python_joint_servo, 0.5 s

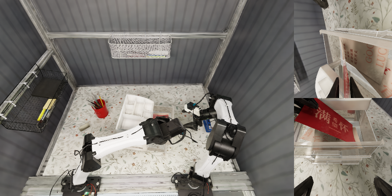R joints -23 99 79 -89 -54 -113, 290 -277 191, 13 83 -54, 99 -17 -1, 96. L joints -74 121 123 -64 -43 39, 245 -137 237, 75 -14 -65, -63 15 -76, 19. Camera -118 -56 886, 63 -1 -77, -2 -100 -1
right.servo_j([-0.409, 1.732, 1.385, -1.554, -0.949, -1.966])
right.gripper.move(0.096)
left.servo_j([-1.298, 2.115, 2.148, -1.119, -0.752, 0.683])
left.gripper.move(0.019)

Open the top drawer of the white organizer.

right.servo_j([-0.409, 1.732, 1.384, -1.552, -0.949, -1.966])
right.gripper.move(0.097)
left.servo_j([-1.244, 2.142, 2.172, -1.212, -0.483, 0.556])
left.gripper.move(0.026)
